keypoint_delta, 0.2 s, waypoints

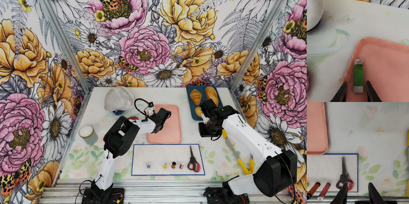R 270 736 393, 0 99 17, 100 0 0, 33. L -20 852 592, -22 61 76, 96 -2 29, 30. Camera 886, -1 76 65, 100 1 0

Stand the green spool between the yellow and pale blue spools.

R500500500496500500505500500 L502513508506503499497502498
